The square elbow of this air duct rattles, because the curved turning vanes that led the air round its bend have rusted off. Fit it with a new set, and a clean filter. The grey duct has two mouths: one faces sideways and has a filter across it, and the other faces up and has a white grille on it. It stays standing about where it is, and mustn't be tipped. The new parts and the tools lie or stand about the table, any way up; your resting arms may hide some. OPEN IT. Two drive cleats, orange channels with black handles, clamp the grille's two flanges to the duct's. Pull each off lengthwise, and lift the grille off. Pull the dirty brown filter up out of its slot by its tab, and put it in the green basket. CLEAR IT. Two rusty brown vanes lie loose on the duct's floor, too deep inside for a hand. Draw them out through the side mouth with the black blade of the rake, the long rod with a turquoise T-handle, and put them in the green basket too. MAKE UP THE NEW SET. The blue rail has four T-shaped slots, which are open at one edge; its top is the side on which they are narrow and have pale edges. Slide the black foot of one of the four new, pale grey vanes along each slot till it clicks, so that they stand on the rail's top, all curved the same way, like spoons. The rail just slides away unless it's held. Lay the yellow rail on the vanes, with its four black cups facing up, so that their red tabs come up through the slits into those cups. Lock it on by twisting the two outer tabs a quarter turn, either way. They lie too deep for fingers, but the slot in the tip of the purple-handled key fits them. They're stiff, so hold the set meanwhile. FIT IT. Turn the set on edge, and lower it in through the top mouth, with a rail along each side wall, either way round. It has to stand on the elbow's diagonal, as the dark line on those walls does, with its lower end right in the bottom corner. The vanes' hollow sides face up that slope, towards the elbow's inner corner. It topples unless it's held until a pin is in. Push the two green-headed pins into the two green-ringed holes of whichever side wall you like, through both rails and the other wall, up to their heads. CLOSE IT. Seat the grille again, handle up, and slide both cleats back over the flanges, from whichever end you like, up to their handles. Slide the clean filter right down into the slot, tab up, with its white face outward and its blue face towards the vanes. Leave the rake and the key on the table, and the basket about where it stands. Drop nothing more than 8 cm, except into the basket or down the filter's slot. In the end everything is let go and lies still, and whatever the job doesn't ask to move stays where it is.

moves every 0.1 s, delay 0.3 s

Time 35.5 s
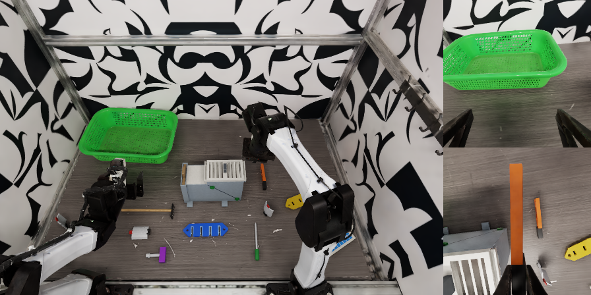C552 R527677376500595531600503491013 L417688369499531595599510497090

R522512519507499500490
R527520518506499499490
R522513516506500500490
R520514517507500500490
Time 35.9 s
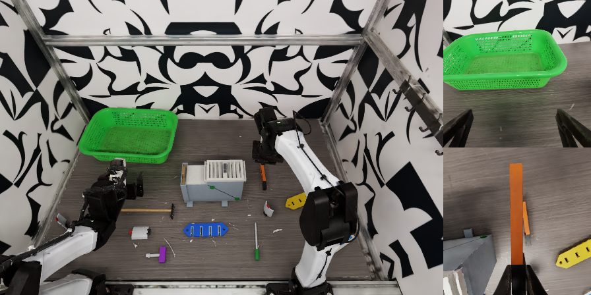C552 R536684379502595531599501489013 L417688369499531595599510497090

R518517517508499500490
R522527515506500500490
R517517514506500500490
R516517515507500500490
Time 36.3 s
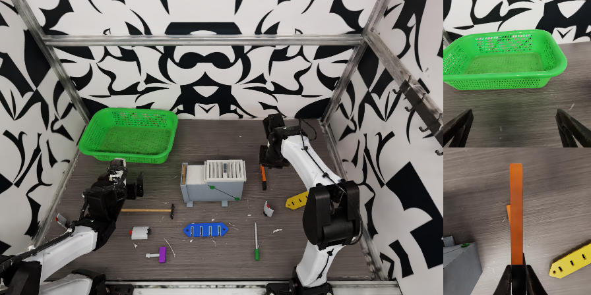C552 R543692380504595530599500488013 L417688369499531595599510497090

R514523514507499500490
R517532509505500500490
R514523510505500501490
R511520512506500501490
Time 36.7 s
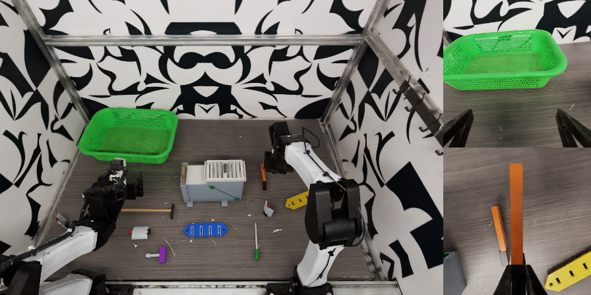C552 R549702380506595531599498487013 L417688369499531595599510497090

R506519512506499501490
R506523508504499501490
R506521507503500501490
R507518508504500501490
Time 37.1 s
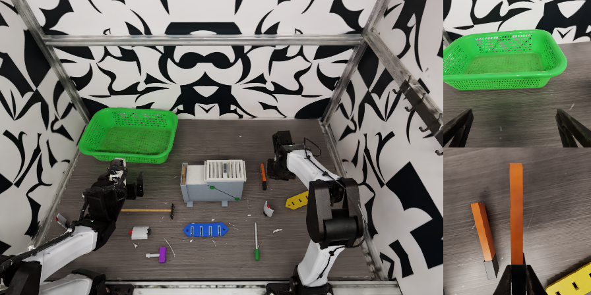C552 R552709378506595531599498485013 L417688369499531595599510497090

R505516508503500501490
R504515508
R503514509
R503515508
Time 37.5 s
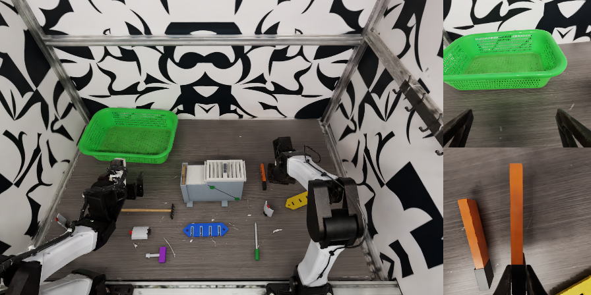C552 R553714377506595532599499485013 L417688369499531595599510497090

R504516507
R504516507
R504513507
R504510507
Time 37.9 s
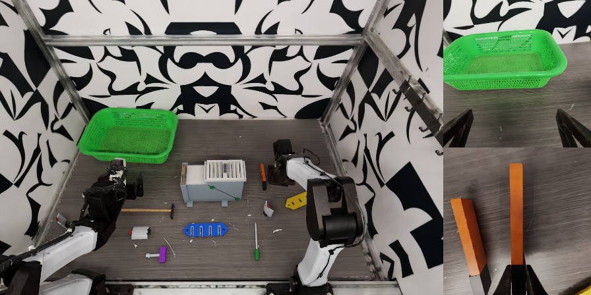C552 R553717377506594533599499485013 L417688369499531595599510497090

R503508507
R503507507
R503507506
R503508506
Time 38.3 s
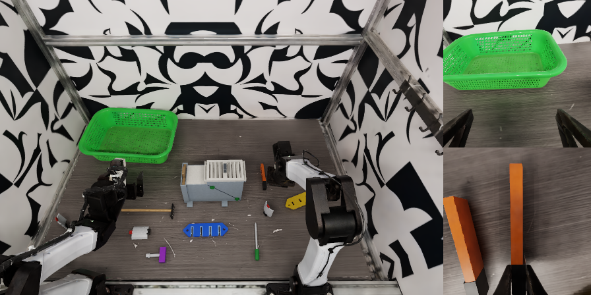C552 R554718378506594533599499485013 L417688369499531595599510497090

R503506505
R502503503
R500500502
hold
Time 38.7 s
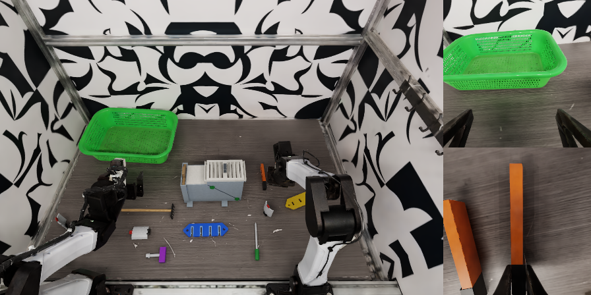C552 R554720379506594533599499485013 L417688369499531595599510497090

hold
hold
hold
R500501499500500500520
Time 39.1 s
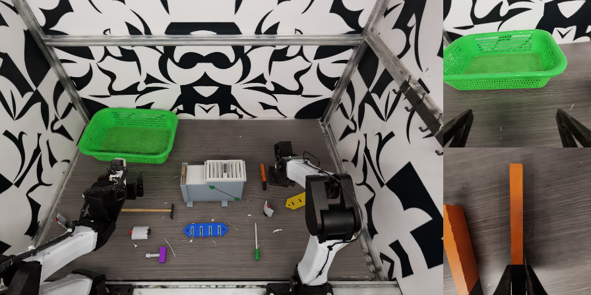C552 R555720379506594534599499485013 L417688369499531595599510497090

R500500499500500500520
R500500499500500500517
hold
hold
hold
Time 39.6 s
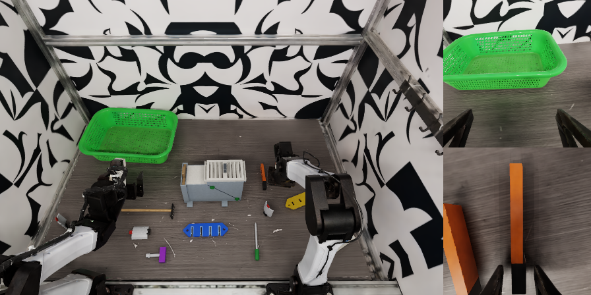C552 R555720379506594534599499485032 L417688369499531595599510497090

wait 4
R498487498
R497474495
R493455496501499501500
R491436502503499501500
R482426507504499502500
R473428503503498503500
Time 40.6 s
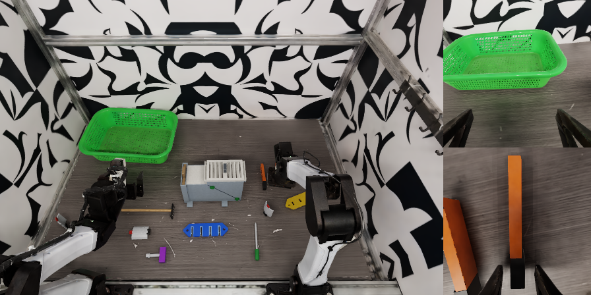C552 R555718377506595532599499485032 L417688369499531595599510497090

R464438494499498503500
R460446487497499503500
R455452484496500503500
R453455482496500502500
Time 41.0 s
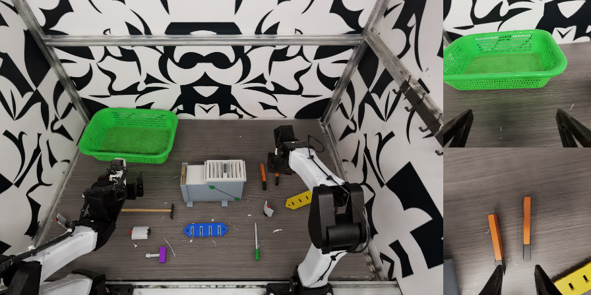C552 R549698382503592539599501488032 L417688369499531595599510497090

R456463481496500501500
R461472482496501499500
R469483484495502498500
R470489485495502497500
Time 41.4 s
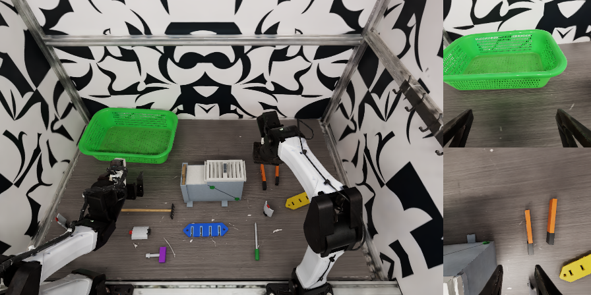C552 R533682380497592539600506494032 L417688369499531595599510497090

R469489486496501496500
R469487487498501496500
R470488486499500496500
R476490487499501496500
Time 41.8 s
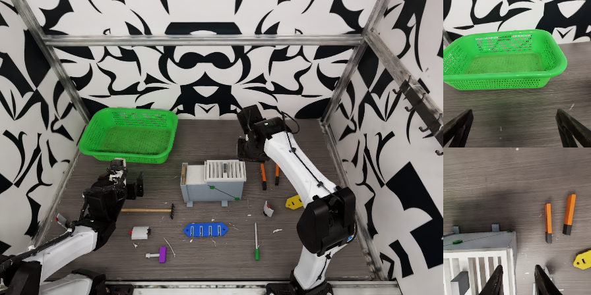C552 R518675376495593537600506498032 L417688369499531595599510497090

R481493488499501495500
R485495491499501495500
R489496493499502495500
R493497493499502496500
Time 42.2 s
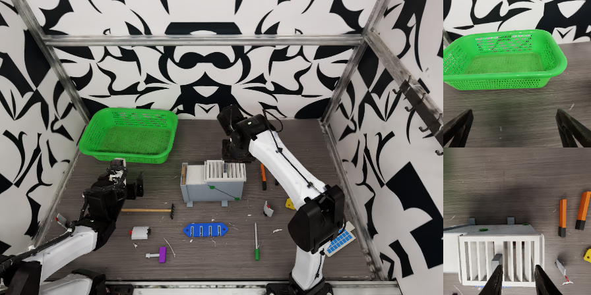C552 R507671372494593536600505502032 L417688369499531595599510497090

R496498493499502496500
R497499492499501497500
R496498493500501497500
R495498493
